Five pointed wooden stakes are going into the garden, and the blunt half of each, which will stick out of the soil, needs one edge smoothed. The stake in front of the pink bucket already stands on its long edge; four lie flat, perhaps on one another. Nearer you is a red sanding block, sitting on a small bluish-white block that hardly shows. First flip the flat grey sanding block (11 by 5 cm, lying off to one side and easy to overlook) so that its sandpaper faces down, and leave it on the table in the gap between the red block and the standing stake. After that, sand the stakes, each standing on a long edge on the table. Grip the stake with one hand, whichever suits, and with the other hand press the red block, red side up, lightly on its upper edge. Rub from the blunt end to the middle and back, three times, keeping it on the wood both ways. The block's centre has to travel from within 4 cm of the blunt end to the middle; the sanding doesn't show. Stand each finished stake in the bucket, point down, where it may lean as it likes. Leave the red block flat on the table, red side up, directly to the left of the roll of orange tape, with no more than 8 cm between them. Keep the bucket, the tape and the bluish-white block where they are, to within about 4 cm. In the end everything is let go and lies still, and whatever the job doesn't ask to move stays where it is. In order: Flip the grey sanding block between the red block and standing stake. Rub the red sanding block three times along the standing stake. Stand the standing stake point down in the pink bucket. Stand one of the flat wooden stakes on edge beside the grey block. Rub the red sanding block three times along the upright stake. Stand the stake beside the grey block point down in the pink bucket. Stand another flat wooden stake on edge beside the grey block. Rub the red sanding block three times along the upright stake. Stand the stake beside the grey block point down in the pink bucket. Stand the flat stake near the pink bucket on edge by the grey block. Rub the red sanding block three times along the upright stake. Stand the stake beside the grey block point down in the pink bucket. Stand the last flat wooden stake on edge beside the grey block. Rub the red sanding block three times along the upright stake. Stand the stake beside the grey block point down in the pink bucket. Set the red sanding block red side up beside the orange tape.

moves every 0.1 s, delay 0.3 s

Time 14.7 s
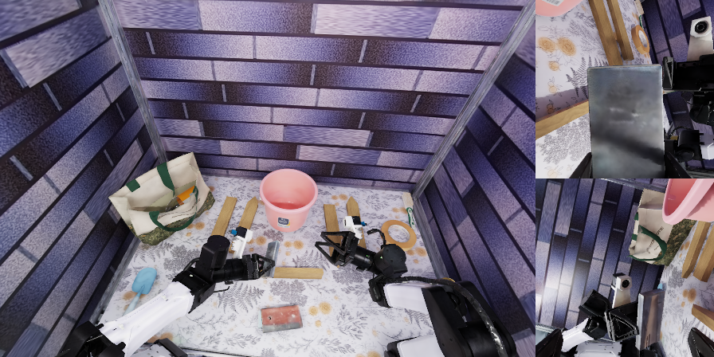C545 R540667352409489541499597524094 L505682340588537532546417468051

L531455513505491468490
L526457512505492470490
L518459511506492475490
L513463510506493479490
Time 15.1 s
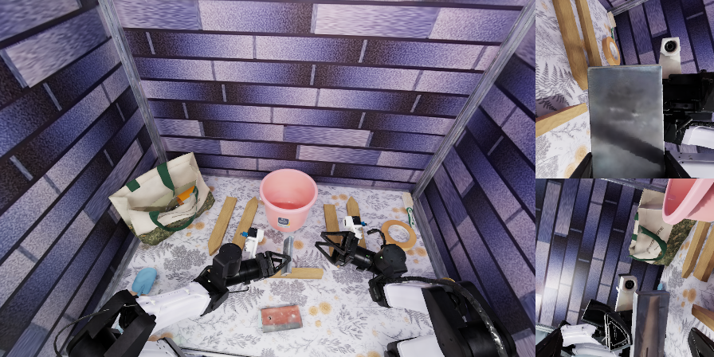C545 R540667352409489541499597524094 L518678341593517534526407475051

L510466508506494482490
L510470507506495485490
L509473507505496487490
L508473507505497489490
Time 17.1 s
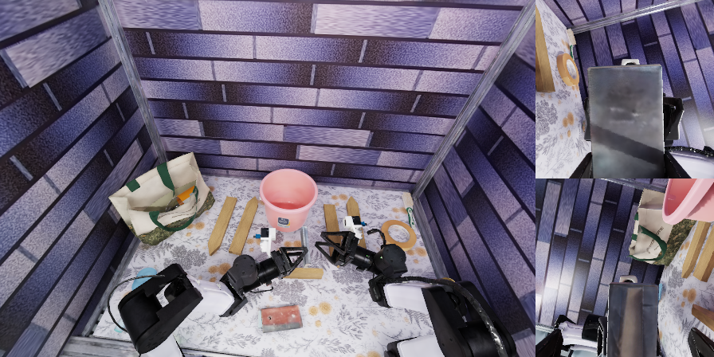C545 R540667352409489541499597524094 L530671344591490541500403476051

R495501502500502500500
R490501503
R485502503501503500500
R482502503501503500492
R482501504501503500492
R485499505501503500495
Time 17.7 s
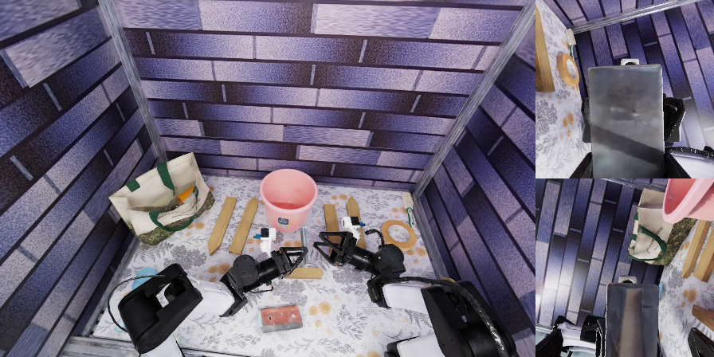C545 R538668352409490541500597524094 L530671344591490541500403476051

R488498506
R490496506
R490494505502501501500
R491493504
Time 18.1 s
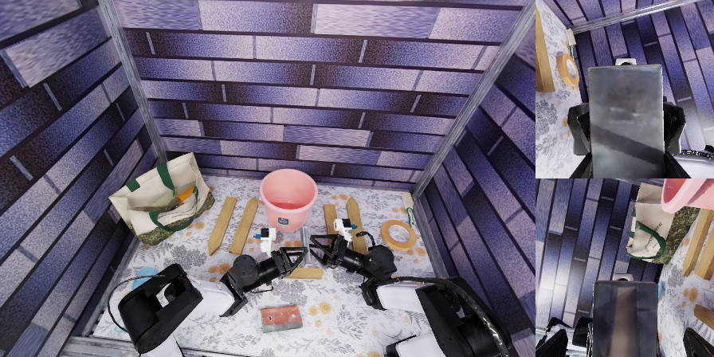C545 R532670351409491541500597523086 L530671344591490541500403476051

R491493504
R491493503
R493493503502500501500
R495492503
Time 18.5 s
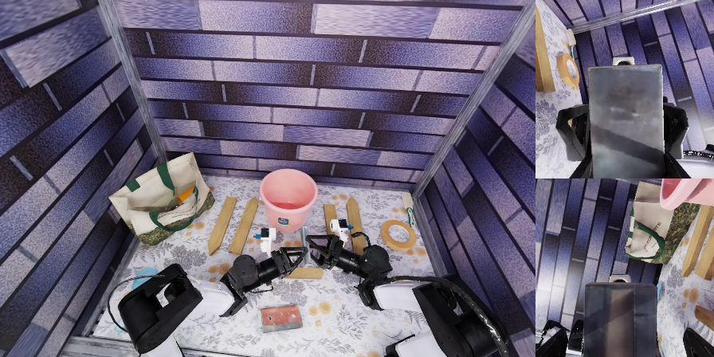C545 R529671352410491542501597522086 L530671344591490541500403476051

R497492504
R497493503
R497492503
R497492503
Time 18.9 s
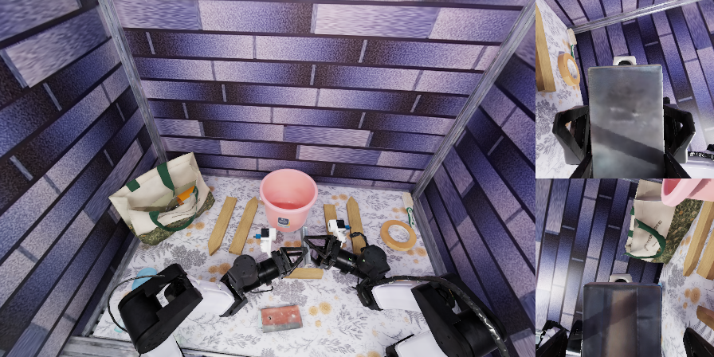C545 R528671351409491541501598522086 L530671344591491541501403476051

R498493503
R499496502
hold
hold
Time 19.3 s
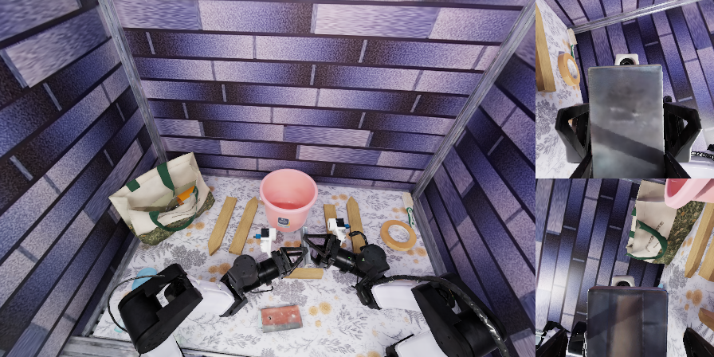C545 R528669352409490541500597523086 L530671344591491541501403476051

R500500500500499500476
R500500500500499500476
R501500499500499500460
R501500499500499500468
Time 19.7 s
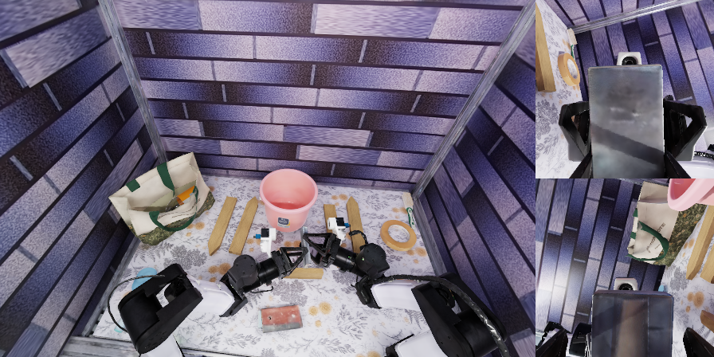C545 R527669352410490542500597524081 L530671344591491541501403476051

R501499499501499500481
R501499498501499500481
R501499498501499500481
R500499498
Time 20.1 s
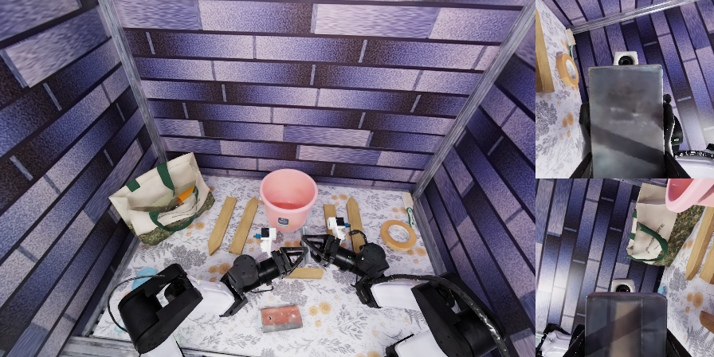C545 R527669353410490542500597523051 L530670344591490540500403475051

R500499498
R500499498
R500499498
R500499498
R500499498
R500499498
R500499498
R500499498
R500499498
R500499498
R500499498
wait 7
L499501500499500500506
hold
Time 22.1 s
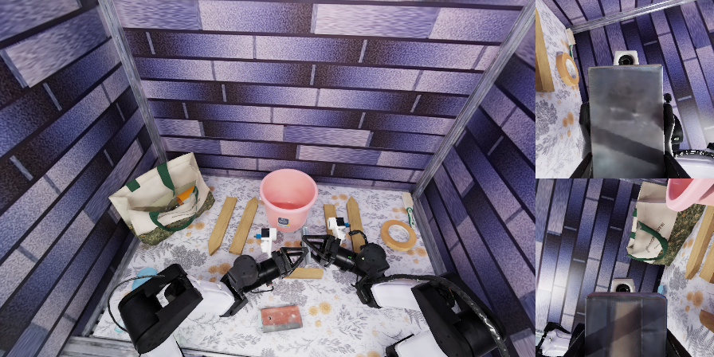C545 R528669353410490541500597523051 L530670343591490540500403475051

L497500498500501500515
L495500497500502500515
R500501500 L486499496500502500523
R501504502499500499490 L478497496502503500513
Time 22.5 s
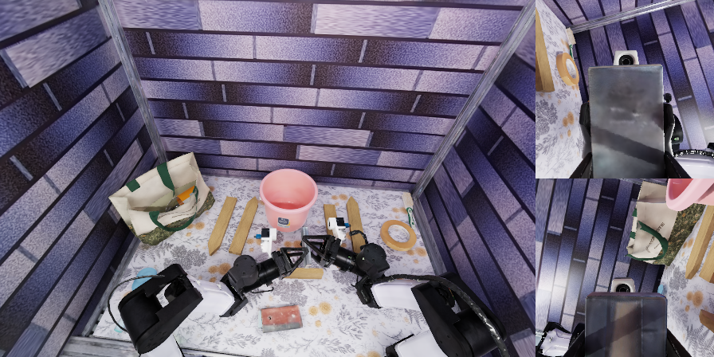C545 R528669352409490541500597524051 L531671343591490540501403475053

R503507502499499496490 L470496495505504501507
R505509502501497494490 L468495492508506501500
R506512502503495490490 L469497491511507503500
R507514502504493488490 L471498490514508505500
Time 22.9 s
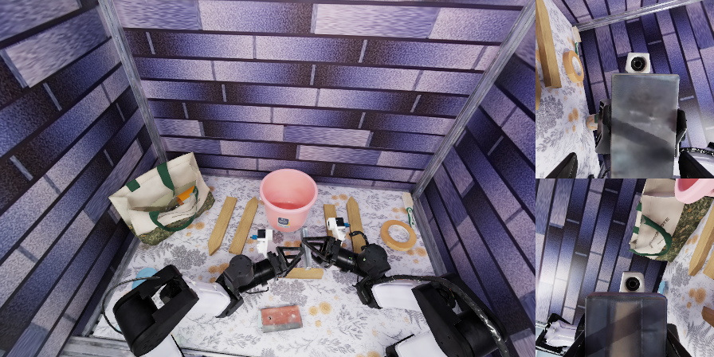C545 R527668350408489537500596527051 L526672344591493540502403478077

R505514501507491485490 L477497492518510506500
R504515500508490484490 L482497492520511507500
R499519498509489482490 L487501492521511509495
R496523496509489481490 L489503492521512509495
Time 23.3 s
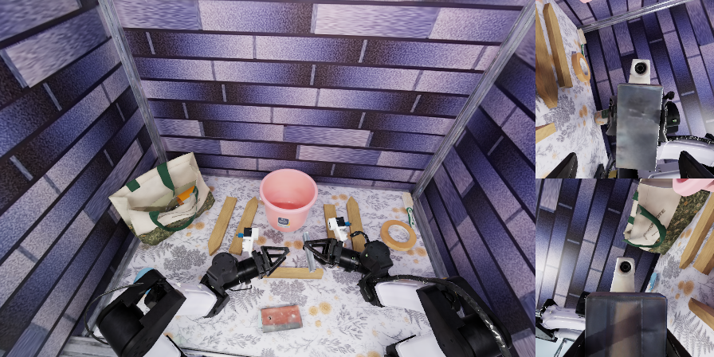C545 R529671349405495531506594533051 L515674345593494537505404473077

R492526494509488481490 L489504493520512510495
R491527491509488480490 L489504494520511510500
R490527489509488480490 L490505496521511510500
R489526487509487480490 L490503496522511509500
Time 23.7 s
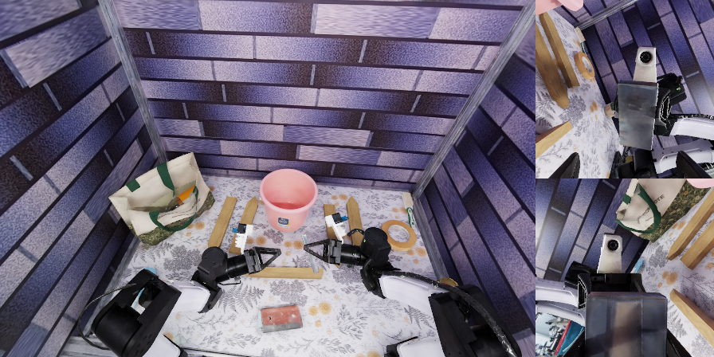C545 R529673348402507520516586548051 L510675345596496529509409459073

R489525487509487479490 L489504498522511509500
R490525489510488479490 L489506498521511509500
R491529490509489478490 L489509498520511509494
R492533489508489477490 L489511497520511509494
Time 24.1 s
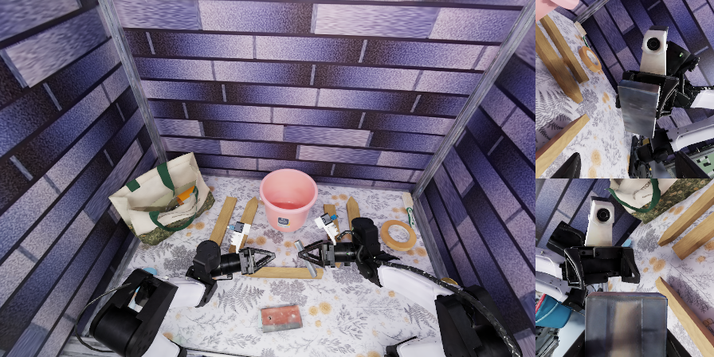C545 R525676346403521509522575563051 L506677345598501521513417445072

R493532490508489476490 L488513497519511509495
R493530490509489476490 L488515497519512510500
R494529490509489476490 L487515497519512510500
R495529490509489476490 L487515496519512509500
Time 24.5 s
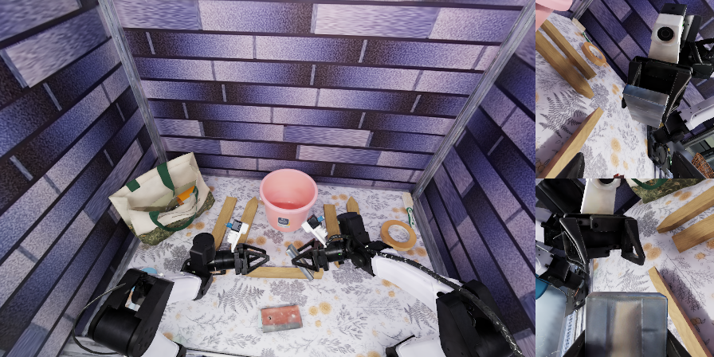C545 R521680343407537501524559577051 L502680346599507514514429432066

R495529490509490475490 L487516493518512509500
R496529491509490475490 L487516492518512509500
R496528490509490475490 L487515493518512508494
R498528491509490475490 L486515493518512508494
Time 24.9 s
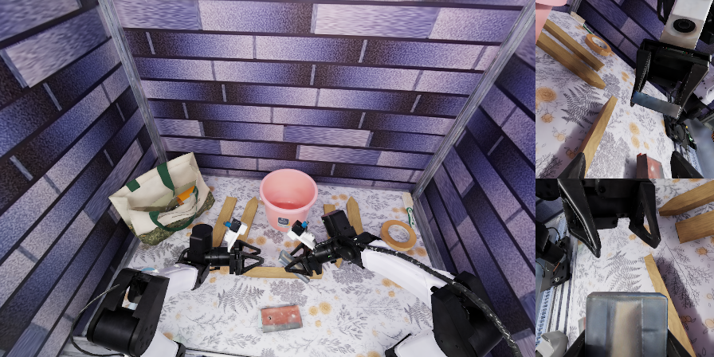C545 R516684341415553496523542588051 L497684348599515508515442420065

R498527491510490475490 L486518493517511508495
R499527492510490475490 L486519493517511508500
R498526492510490475490 L487519494517511507500
R499525492510490475490 L486519497517511508500
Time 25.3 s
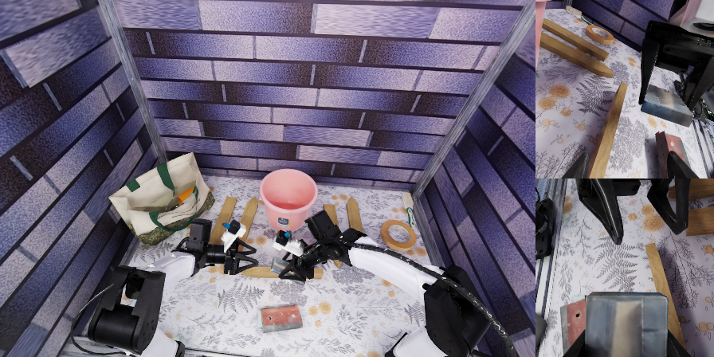C545 R511689338427568495517526595051 L493688349597523503513459410059

R499525493510491477490 L486520498517511508495
R499526494509492479490 L485520499516510509495
R501527495507494482490 L486519499515509508500
R502527496505496484490 L488517498513508507500
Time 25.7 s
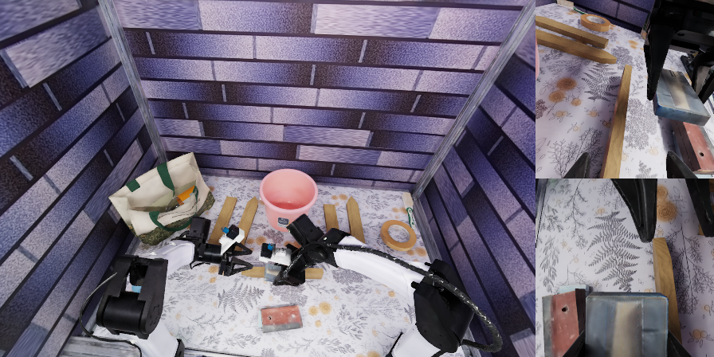C545 R507693336441581497507510599051 L489693349595531499507475403057

R504523498503498487490 L491513498510507505500
R504519499501500490490 L493510499507505504500
R504517500500501492490 L494508499505504503500
R504517499499501493490 L494507500504503502500
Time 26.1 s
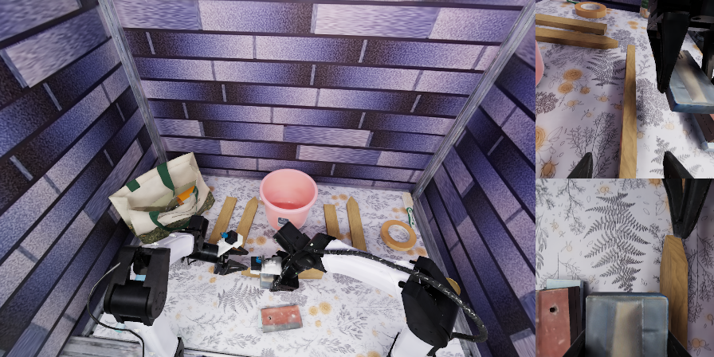C545 R504699334451587499499500600051 L485698351592538497500491400054

R505518498498501493490 L495506500502502501500
R507520496497501492490 L496505501
R510522494496502491490 L497504500500501500500
R511522493496502491490 L497503500
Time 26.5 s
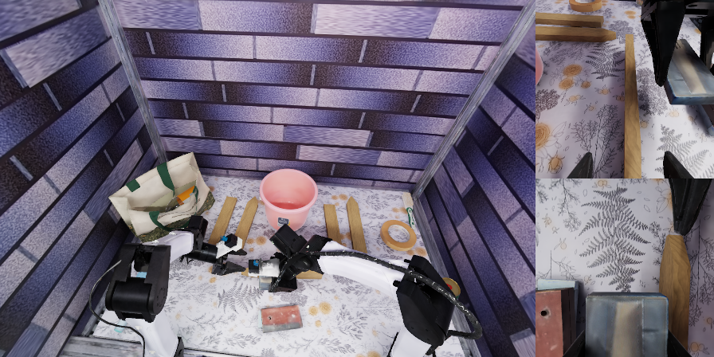C545 R503701334452588501497498600051 L484700351591542496497498400054

R511520493496502491490 L498502500
R510518494496502491490 L498502499
R509516495496502492490 L499501499
R509516495496502492490
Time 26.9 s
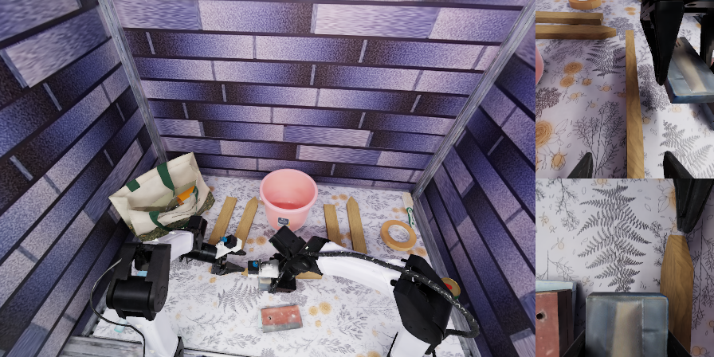C545 R503702334453588501497497600051 L483701351590543497496500400054

R510515495496502492490
R509513495497502493490
R508508496497502494490
R505504497498501497490
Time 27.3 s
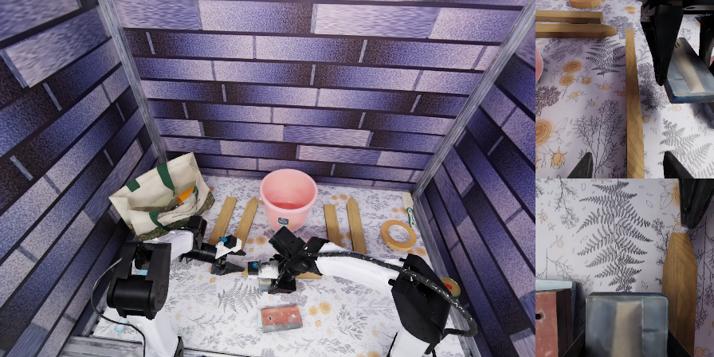C545 R503704334454589500497498600051 L483702351590543496496499400054

R503502498
hold
hold
hold
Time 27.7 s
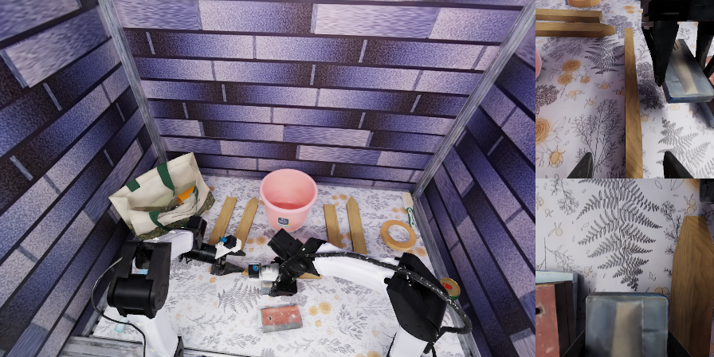C545 R505707333459591499498501600051 L483702351590543496496498400054

hold
R498500502
R497502502501500501490
R496507503502500502490
R495511504502500503490
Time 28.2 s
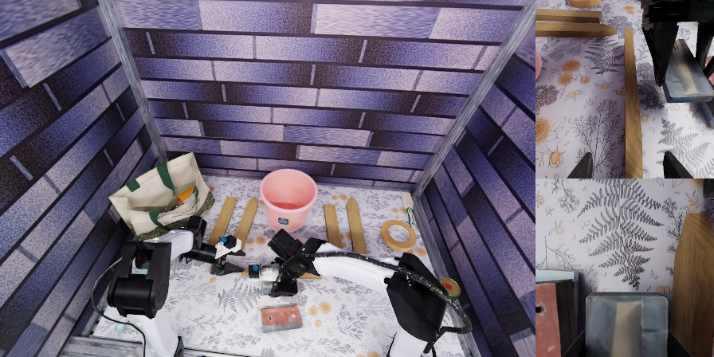C545 R505707333459591498498501600051 L483702351590543496496498400054

R496519503502500502490
R496524503
R496526502
R496524502
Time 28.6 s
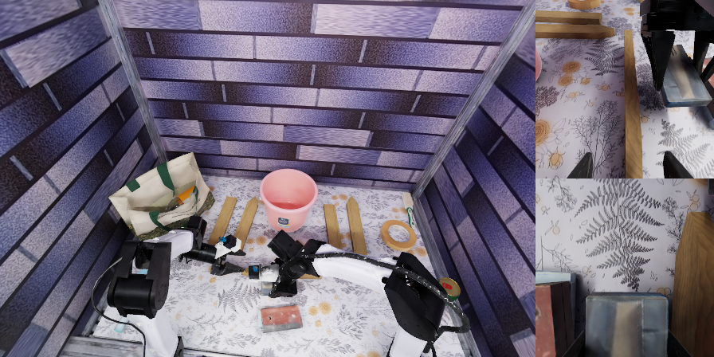C545 R505709333459591499498501600051 L483702351591542496496498400054

R497519502502500502490
R497513502
R496508502501500502490
R497505501
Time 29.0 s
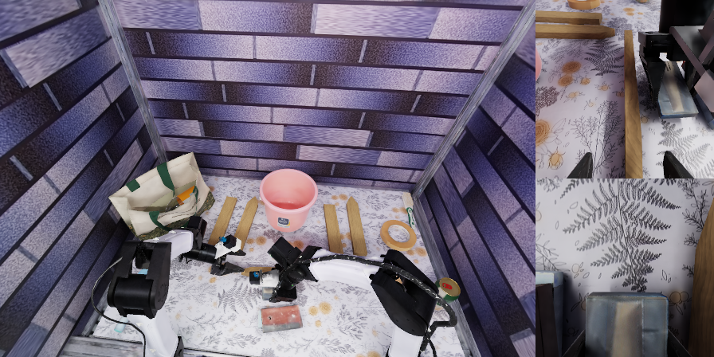C545 R506718332460592498498502600051 L483702351591542496496498400054

R497503501
R498501500
hold
hold
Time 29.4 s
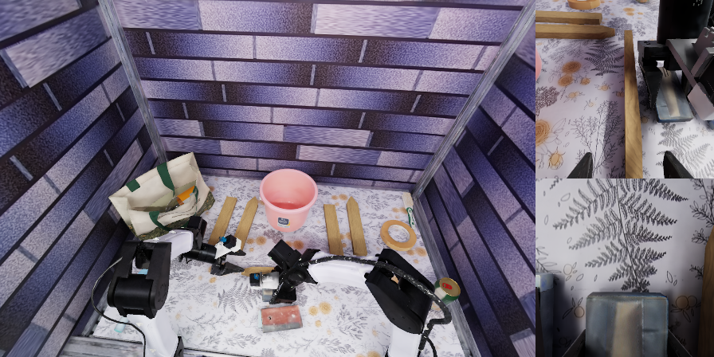C545 R506720332459591498499501600051 L483702351591542496496498400054

hold
hold
R500499499500499500490
R501498498
R503493497499499498514 L502500502
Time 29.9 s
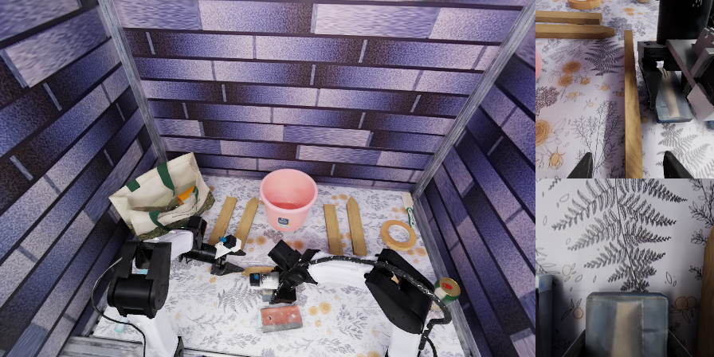C545 R506721332459591498499501600051 L483702351591542496496498400054

R504488496498499498510 L504500503501499500500
R504478496498500497508 L508502502
R504468498 L512503499
R504457495 L515505494
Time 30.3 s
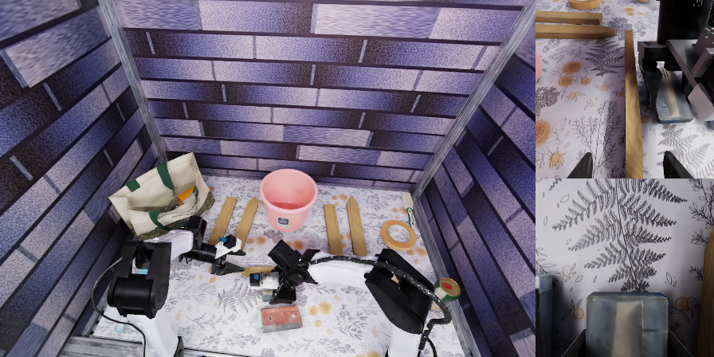C545 R506721332459591498499502600057 L483702351591542496496499400054

R504451492502499501500 L517506491
R507455481502498501507 L514505492
R510462474502498501507 L511503494
R514476466502497500525 L506501496
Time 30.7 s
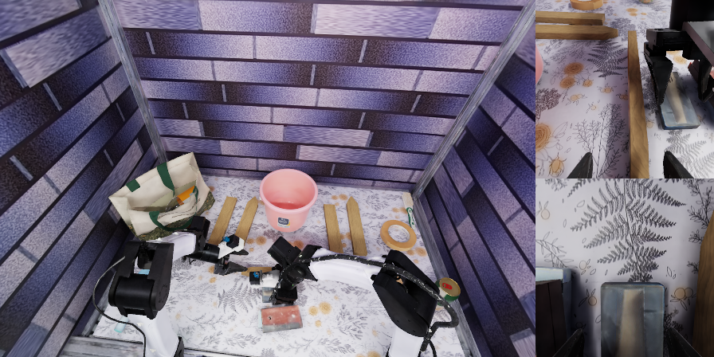C545 R506714331461592496499504600061 L486703352591542497497498400054

R518489462501497499521 L503499496502500502500
R519501465500497498516 L502498497502501502500
R516506471501498498506 L502498496502501502500
R511505483 L502498496
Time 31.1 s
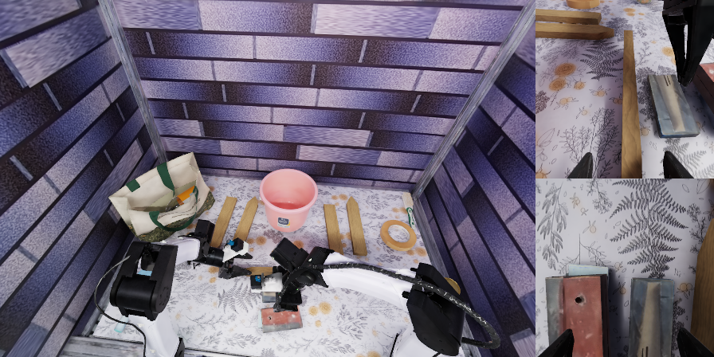C545 R507704322458591497494501600082 L489705350591541496497497400054

R506503492502500500500 L502498497
R501498500 L502498497502501502500
R500496502 L501499499503500502500
R500495502 L501503501502499502500
